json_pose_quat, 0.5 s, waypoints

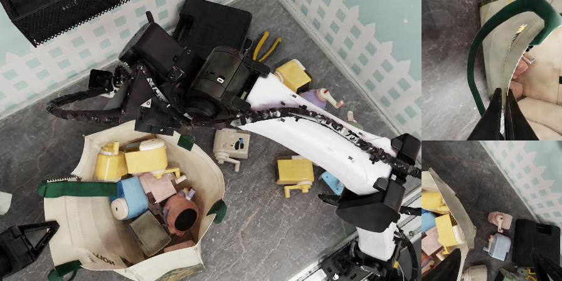R 463 -55 270, 57 24 -79, 72 -60 34, 81. L 368 210 188, 21 -76 -62, -22 -65 73, 3. Camera 160 1 820, 29 -18 -94, -53 -85 0
{"right": {"position": [0.463, -0.055, 0.270], "rotation": [0.028, 0.834, 0.445, 0.324], "gripper": 0.081}, "left": {"position": [0.368, 0.210, 0.188], "rotation": [0.414, 0.897, -0.055, 0.143], "gripper": 0.003}}

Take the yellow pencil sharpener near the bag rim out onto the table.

{"right": {"position": [0.404, -0.020, 0.272], "rotation": [0.112, 0.809, 0.486, 0.310]}, "left": {"rotation": [0.414, 0.897, -0.055, 0.144], "gripper": 0.000}}
